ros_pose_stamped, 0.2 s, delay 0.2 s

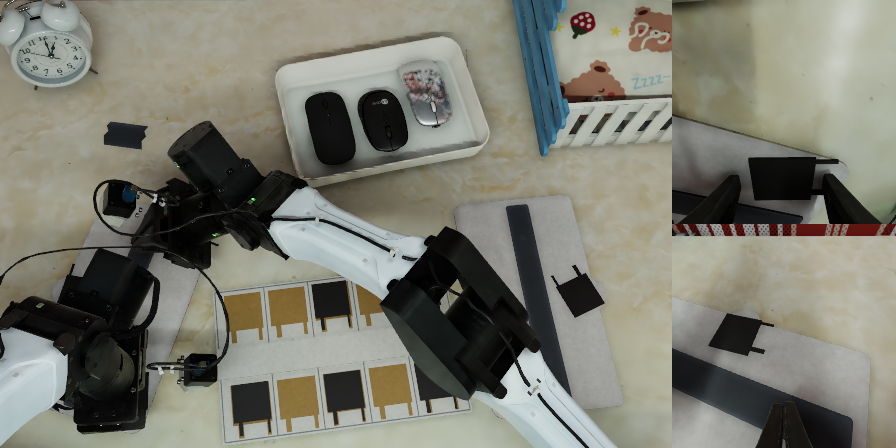R 339 251 30, -7 81 -58, 100 7 -3, 0. L 158 252 17, -1 1 -100, -100 -6 1, 59. Camera 10 13 868, 39 -1 -92, 0 -100 1
right_pose: {position: {x: 0.3390, y: 0.2506, z: 0.0299}, orientation: {x: -0.610, y: -0.646, z: -0.304, w: 0.344}}
right_gripper: {position: 0.0000}
left_pose: {position: {x: 0.1583, y: 0.2521, z: 0.0166}, orientation: {x: 0.729, y: -0.684, z: -0.006, w: 0.001}}
left_gripper: {position: 0.0585}

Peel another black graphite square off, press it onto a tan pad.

right_pose: {position: {x: 0.3364, y: 0.2548, z: 0.0305}, orientation: {x: -0.601, y: -0.648, z: -0.309, w: 0.350}}
left_pose: {position: {x: 0.1563, y: 0.2531, z: 0.0156}, orientation: {x: 0.729, y: -0.684, z: -0.010, w: 0.003}}
left_gripper: {position: 0.0584}
